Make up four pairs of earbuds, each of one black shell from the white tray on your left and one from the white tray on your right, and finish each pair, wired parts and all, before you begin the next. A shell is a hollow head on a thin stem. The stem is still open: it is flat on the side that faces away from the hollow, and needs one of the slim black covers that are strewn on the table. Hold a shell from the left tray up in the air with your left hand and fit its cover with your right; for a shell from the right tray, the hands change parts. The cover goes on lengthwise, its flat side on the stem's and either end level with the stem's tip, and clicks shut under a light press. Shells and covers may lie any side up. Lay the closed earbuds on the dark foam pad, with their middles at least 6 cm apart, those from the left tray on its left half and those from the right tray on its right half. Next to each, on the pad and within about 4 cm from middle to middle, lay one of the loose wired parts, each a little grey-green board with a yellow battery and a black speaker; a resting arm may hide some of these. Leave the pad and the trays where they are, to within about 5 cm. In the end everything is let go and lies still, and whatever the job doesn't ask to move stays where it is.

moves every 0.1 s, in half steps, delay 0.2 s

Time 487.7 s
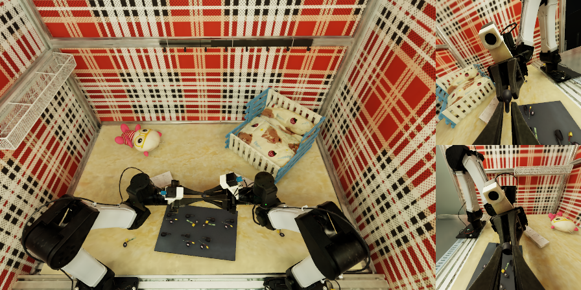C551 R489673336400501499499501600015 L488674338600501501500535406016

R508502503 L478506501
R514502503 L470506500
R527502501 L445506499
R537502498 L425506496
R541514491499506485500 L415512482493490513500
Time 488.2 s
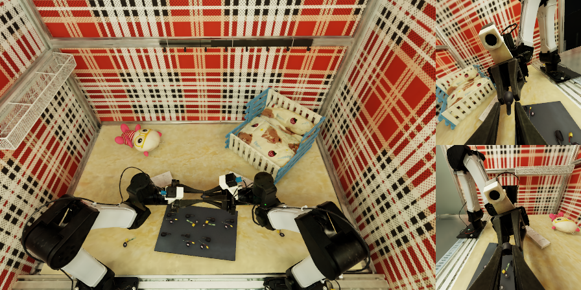C551 R489673336400501498498501600015 L487674338600501501501535406021

R536526481500508470500 L416516472493482521500
R534554465500514436500 L411534458483460543506
R533590461497524408500 L403564457470440559506
R538628452496534375500 L383604452445412576500
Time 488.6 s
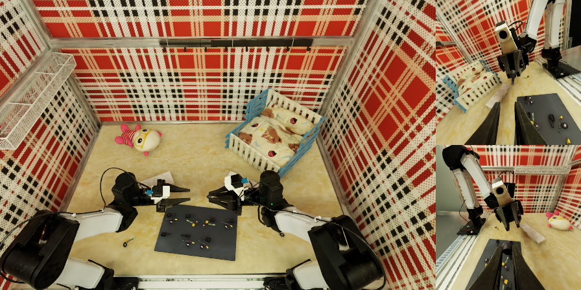C551 R494671334400506502502497600015 L475672338599505510507535407022

R550660433496542346500 L361642450421390589500
R568678422502544322500 L340666443397374591500
R592680427509546310500 L324672435384362592500
R612670453517544323500 L305658434374352584500
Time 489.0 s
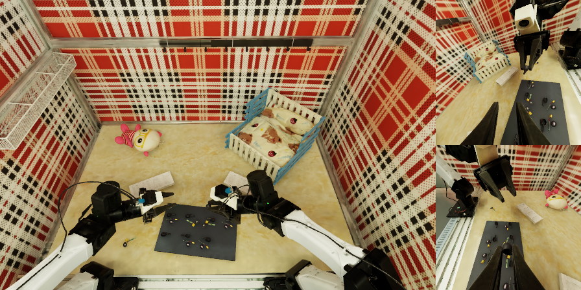C551 R492680327413547513510492599015 L463673332586530541532530410027

R619650475521542342500 L295642433377346577500
R610616495523538383500 L293638432378346561500
R586582508523530419500 L306626420383352547500
R556552516518522455500 L339608421402372531500
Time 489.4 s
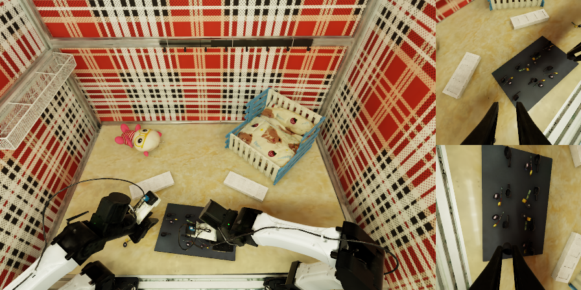C551 R499705314475594522506479598015 L443691324536580547576503435027

R533538516513516477500 L376592424420394516500
R519526511508512490500 L424572439445428506500
R517522506505508493500 L455562448462454499500
R516518502503506492500 L481542457478478496500
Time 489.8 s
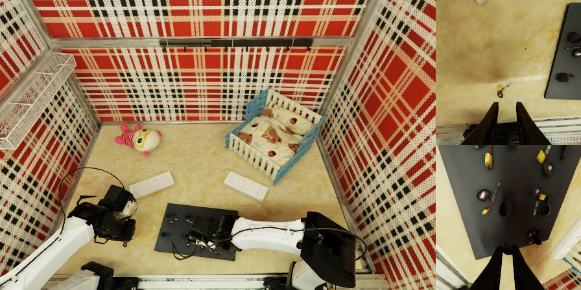C551 R505714315501595530508470595015 L419708317499599512600501496027

R516514502501504492500 L494528470487488495500
R517514500501504492500 L498516476493492495500
R520512499499504491500 L498512476492494497500
R520512499499504491500 L497512473491494497500
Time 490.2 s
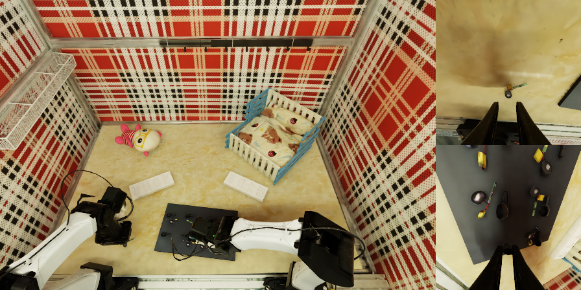C551 R505715315501595532509468594015 L415714314498600502600502508027

R516510497498502493500 L497512473490496499500
R513508498 L497512473490496499500
R511504500 L498510476490496499500
R506502500 L498506482494496498500
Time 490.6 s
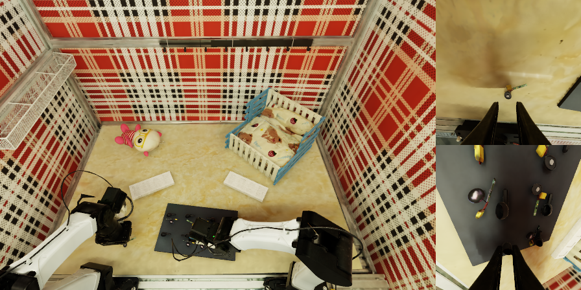C551 R506716315502595532509468594015 L415714314498600502600502509027

R504500499 L498502489
L499500491
L499498496
hold
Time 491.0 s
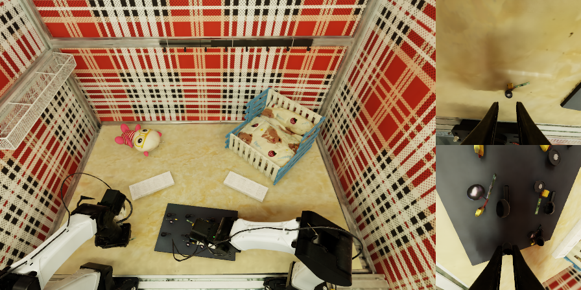C551 R507717315503595532509468594015 L415715312499600500599501511027

hold
hold
hold
R500504500 L501500503500496500500
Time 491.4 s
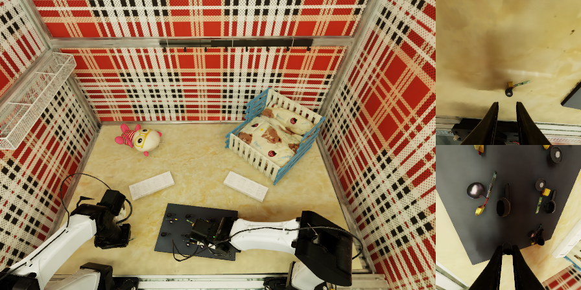C551 R507717315504595532509468594015 L415715311499600499599501511027

R500508500 L502502505500492500500
R500512500 L502506507500488500500
R497514501 L504512508500488500500
R493510502 L502522505500492500500
R490504503 L502530505
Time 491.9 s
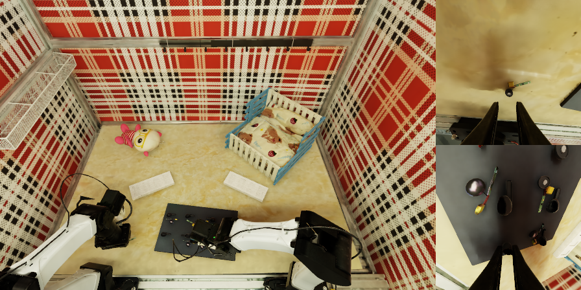C551 R508718315505595531508468594015 L415715311499600499599501515027

R493502502501500504514 L502532507
R493502502501500503513 L502530511
R493500502501500503508 L503524514
R493496502 L503518514
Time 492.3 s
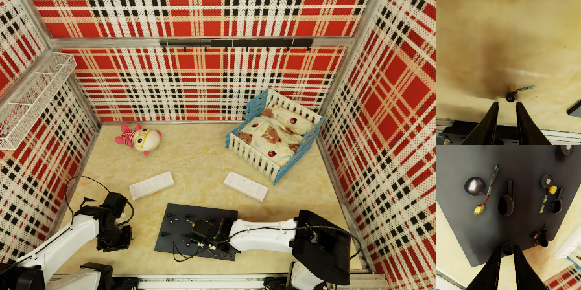C551 R508718315505595531508468594023 L415720310499600496598502518027

R495472502 L503510514
R495448502 L502506511
R501430504501502504500 L503504510
R506418506500504506500 L503504510
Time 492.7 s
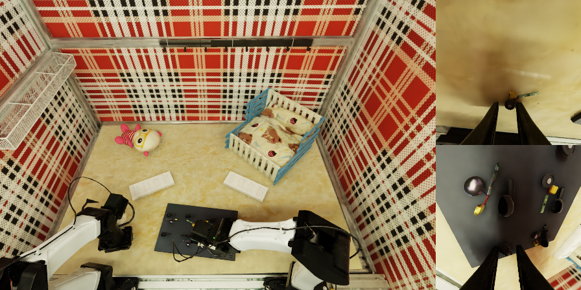C551 R508718315506595531508469595027 L415722310499600497598501518027

R547438506494514506500 L503504510
R585462507486522503500 L503504510
R636480506475532504500 L503504510
R668494499466536505500 L503504510
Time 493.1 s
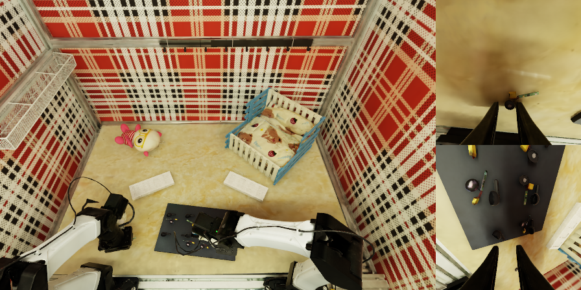C551 R511709317504595531514469594027 L415722310499600497598501518027

R684504496461536509500 L503504510
R679510492459532513500 L503504510
R649526488462522516500 L503504510
R616538484468510518500 L503504510
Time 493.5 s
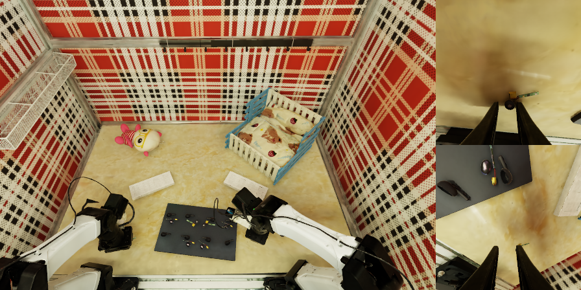C551 R540707322508598517545481587027 L415722310499600497598501518027

R565540485479494518500 L502504511
R530538494488486517500 L503504510
R501524503497482514500 L503504510
R492514506502484511500 L503504510
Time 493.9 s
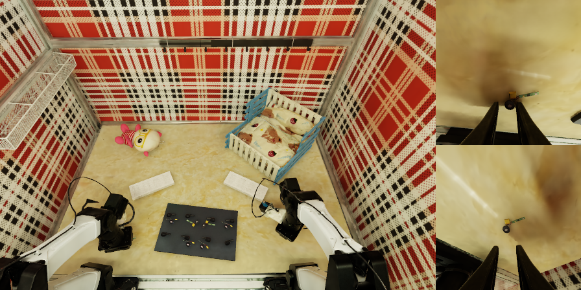C551 R562713320506600500561497579027 L415722310499600497598501518027

R487504506503488510500 L503504510
R488500504503492510500 L503504510
R489498502502494507500 L502504511
R489498500502494507500 L500504511
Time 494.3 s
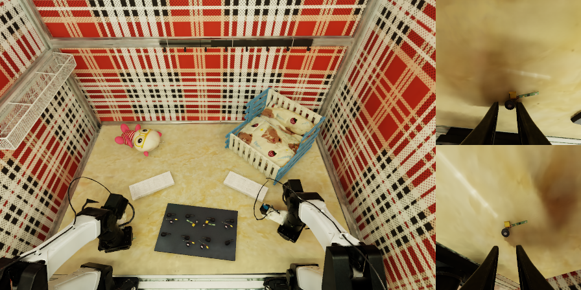C551 R563716321504600499557499582027 L415722310499600497598501518027

R490498499500494506500 L502504511
R490498499500496506500 L503504510
R494498498 L503504510
R496498499 L503504510
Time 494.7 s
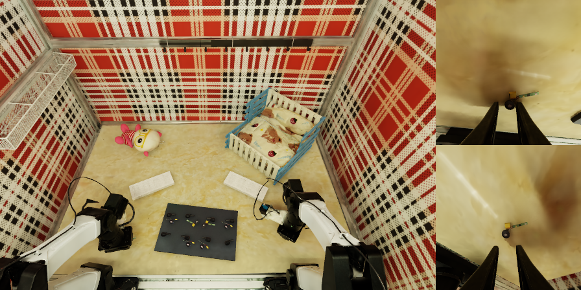C551 R562716321502600500556499583027 L415722310499600497598501518027

L503504510
L503504510
L503504510
L503504510
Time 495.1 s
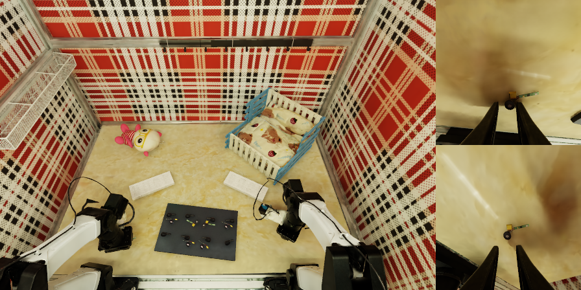C551 R561716321500600500555500584027 L415722310499600497598501518027

L503504510
L503504510
L503498510
L503492510
L502492511
L503492516
L504492518
L504492518
L504494518
L504494518
L504500518
L504506518
L503504514
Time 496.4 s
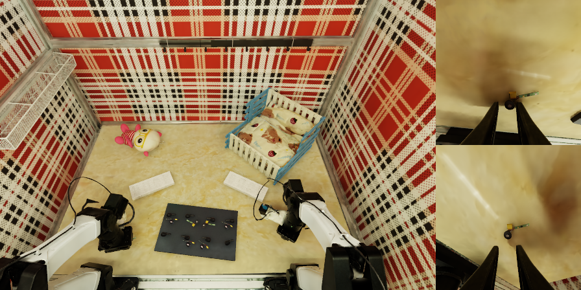C551 R561716321500600499555500584027 L415722310499600497598501518027

L503504514
L503504514
L503504514
L503504514
L503504514
L503504514
L503504514
R497500501 L503504514504500499495
R495500502 L503504514504500499495
R492502506 L504504512504502499492
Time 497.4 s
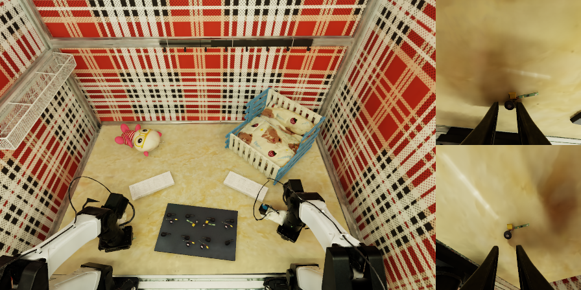C551 R561716321500600499555500584027 L415722311499600497598501518026

R491506507 L500504513504502501492
R491512507 L499504510504502501492
R494520506 L499504508504502501493
R495530507 L499492508502502501494
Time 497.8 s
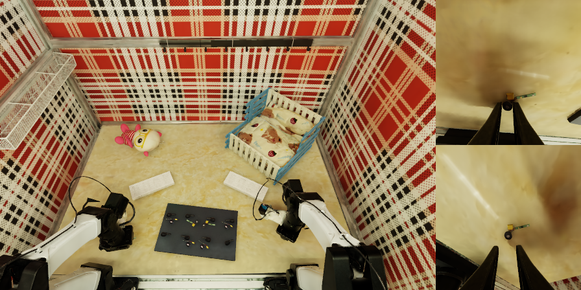C551 R561716321500600499555501583027 L415722311500600497598500518016

R496538505 L500480506501500503495
R496536505 L501446504501500503495
R497530509 L501414504501500503495
R496520511 L520408499501492503506
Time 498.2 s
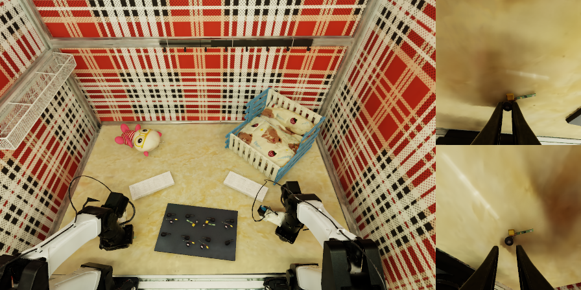C551 R561719320500600498555502583027 L416721312501600498598500518012

R497514509 L538420488497486503500
R495510507 L582456474490470503500
R497510503 L611480476489452502500
R497508501 L638504483492436504500
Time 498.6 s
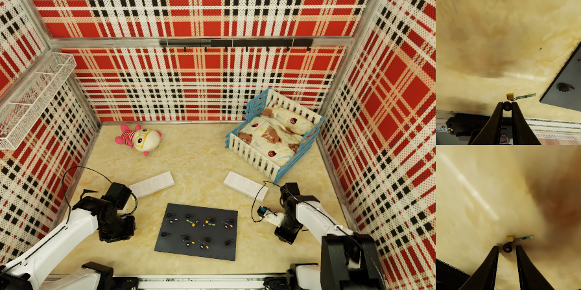C551 R561722321500600499555501583027 L422708315502600503598498518012

R497508501 L646516495497424503500
R497506501 L628528505502426501500
R497506501 L603534516507432498500
R497504501 L560530515508450496500
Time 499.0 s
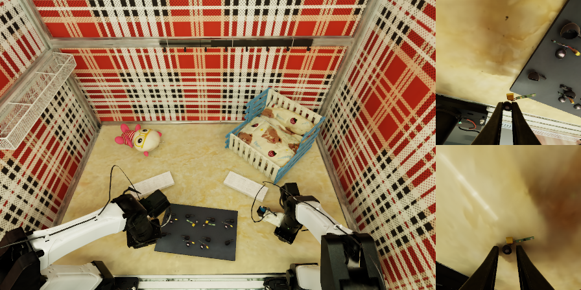C551 R561722321500600500555500583027 L444710311498600496594503534012

R497504501 L536522513508466496500
R497504501 L517508512505480498500
R497506501 L506504508504488499500
R497504501 L497502503501494503500
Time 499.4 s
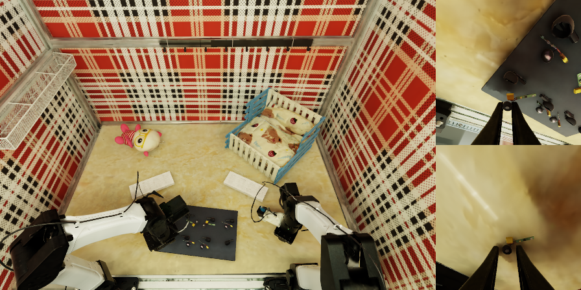C551 R561722321500600500555500583027 L454715312500600498584501554012

R497504501 L496500501
R497506501 L492500499
R497506501 L492500499
R497504501 L492500499
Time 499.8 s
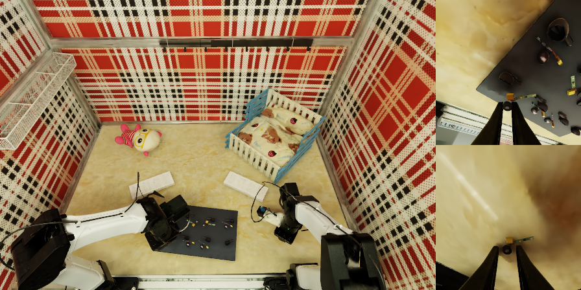C551 R561722321500600500555500583027 L455715313502600499582499557012

R497504501 L492500499
R497506501 L494502498
R497506501 L494500498
R497506501 L496500499
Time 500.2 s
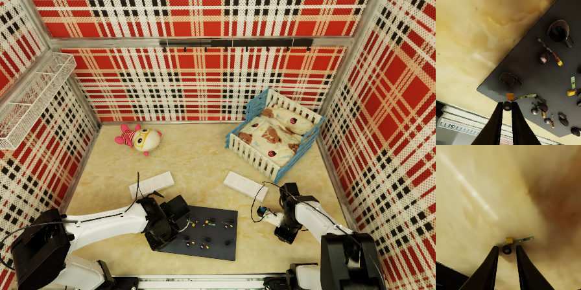C551 R561722321500600500555500583027 L455715313501600499582500558012

R497504501
R497504501
R497506501
R497506501
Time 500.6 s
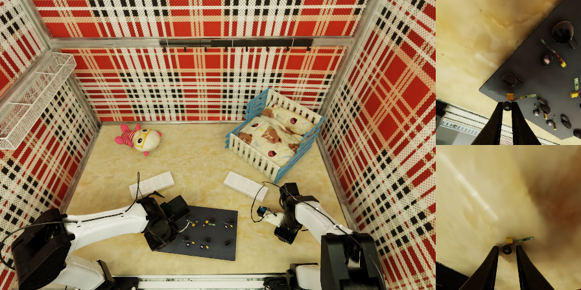C551 R561722321500600500555500583027 L454715313500600499582501558012

R497506501500500500495 L502504501
R497506501500500500495 L502508501
R497506501500500500492 L502520501
R499506502500500500492 L502530501
R499506502500500500492 L502530501
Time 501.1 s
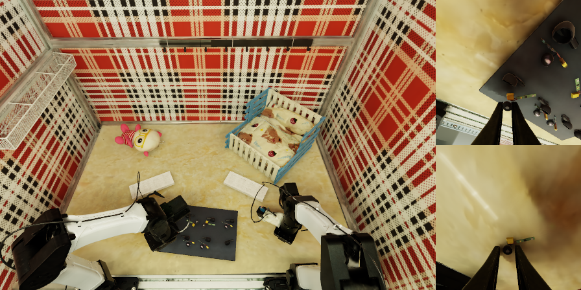C551 R560722321500600500555500583022 L454716312499600499582501558012

R500506500500500500493 L500526500
R500492500500500500494 L503516503
R500480500500500500495 L502510501
R500446500500500500495 L500508500501500498514
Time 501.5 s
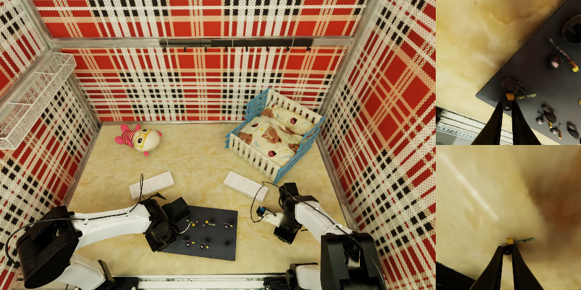C551 R560722322500600500555500583013 L454719312499600498582502558012

R499414502500500500495 L498508499501500498510
R477402498502502501506 L498506499500500500505
R457414483500506500500 L499502497
R415448453494512500500 L499476497
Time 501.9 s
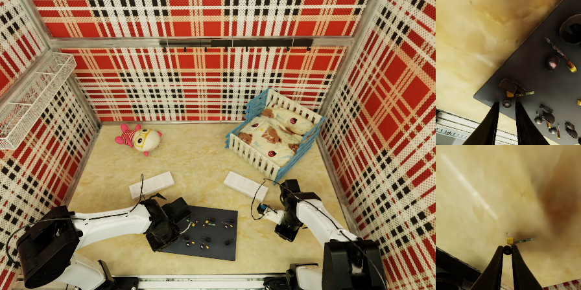C551 R560715323500600501555499583012 L455719313500600499582501558023

R387470441492522499500 L498452499
R355486437494532500500 L492426504
R338492442498544499500 L490406511
R342506454500550500500 L456416522
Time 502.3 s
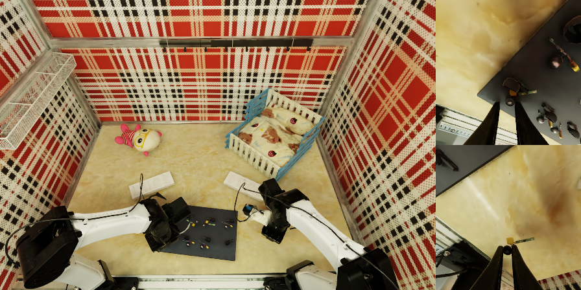C551 R544708316500600500551500586012 L454717312498600498582502558023

R350516468504552501500 L422436534
R380524485506548506500 L377448554497504503500
R404528495507540509500 L355450567497510503500
R437520503507530511500 L352446574500516500500
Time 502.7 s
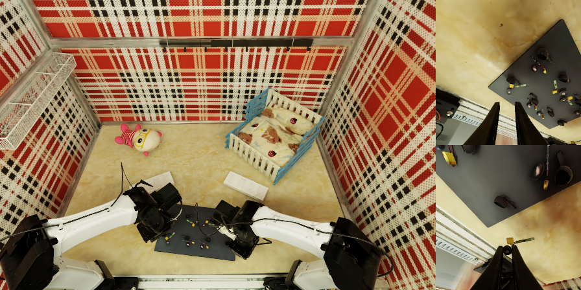C551 R521711306505600497560500580012 L447706318500600500579500562023

R458512510507520511500 L359446573501522498500
R470500513505512510500 L391454556501526498500
R480498510504506508500 L419464543501526498500
R487496506502504505500 L458480521498526499500
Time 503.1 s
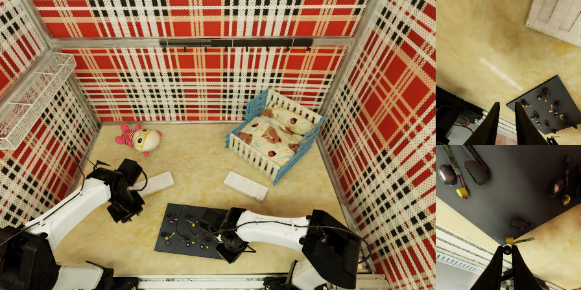C551 R513716304503600498570499572012 L422699331500600500575501567023

R490496505 L481486510498522499500
R490496505 L494490504499516497500
R490496503 L498490506501510498500
R492496504 L499490508503506499500
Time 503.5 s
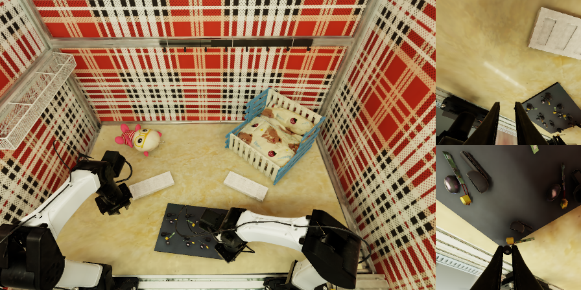C551 R512716305502600499571500570012 L415697334499600498580502560023

R492496504 L499490508
R493496502 L499490508
R495496502 L500492506
R495496502 L501494504
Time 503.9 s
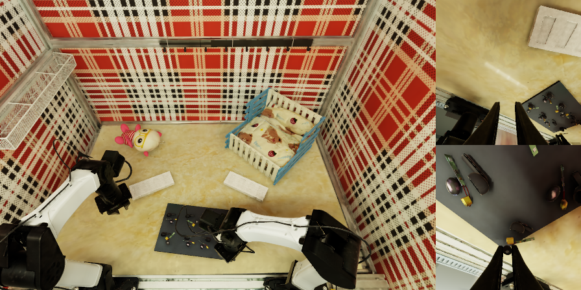C551 R511716305501600499572500570012 L415696334499600498582502558023

R495498502
hold
hold
hold
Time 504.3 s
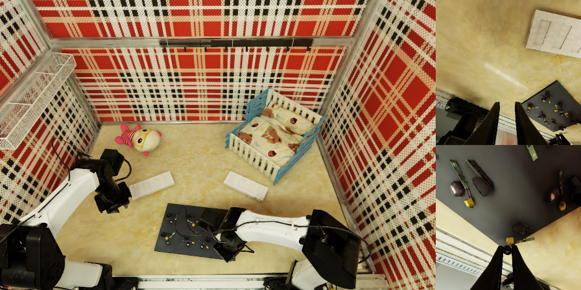C551 R511716305500600500572500570012 L414696335499600499582501557023

hold
R500498500500488500500
R500496500500476500500
R498496499500444500500
R497496501500416500500
R498498499501390498500
R498500499499372497500
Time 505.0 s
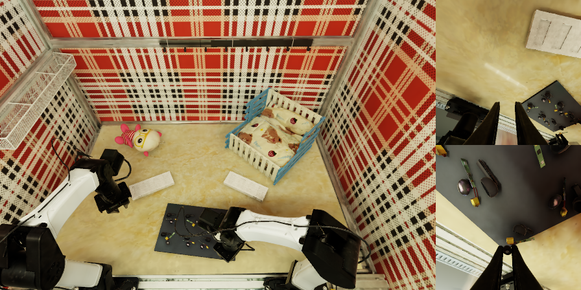C551 R510715306500600500562500579012 L414696335499600499582501557023

R499500497499378497500
R501500498499390497500
R503504499501422498500
R503508497501446498500
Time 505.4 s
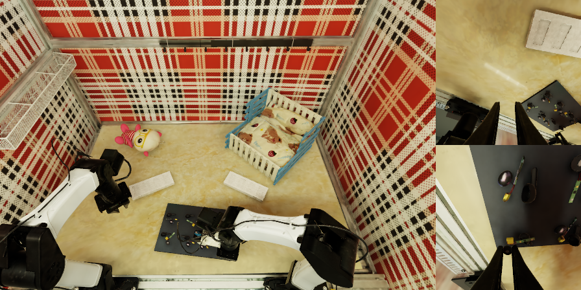C551 R509715306500600500513500599012 L415696335500600499582501557023

R503516497501468498500
R505526498501482498500
R510532497499488496500
R512536496499492496500
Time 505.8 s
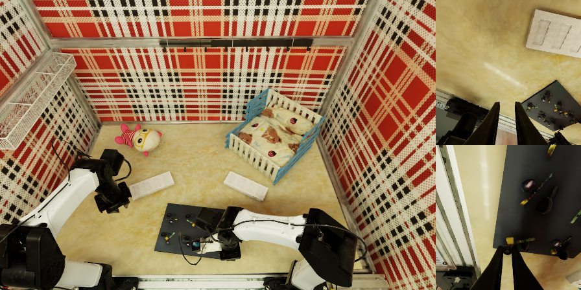C551 R508716306499600500488500599012 L415696335500600499582501557023

R515528495499494496500
R515520495499496496500
R515514495499496496514
R515512495499496496510
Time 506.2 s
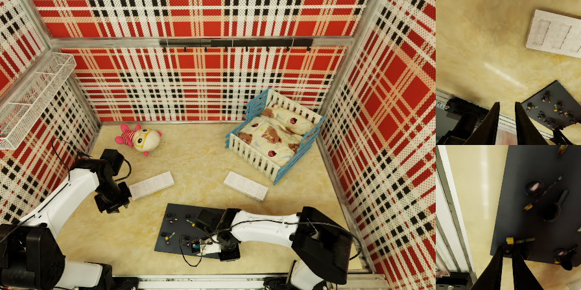C551 R508719307499600500486499599012 L415696335500600499582501557023

R517512493498496495505
R517512493498496495500
R515510493498496495500
R510506497
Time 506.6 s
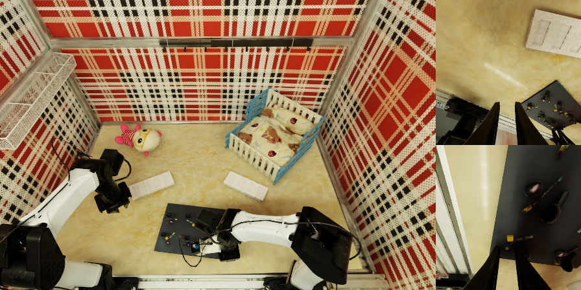C551 R508720307499600500485499599023 L415696335500600499582501557023

R504502499
hold
hold
hold
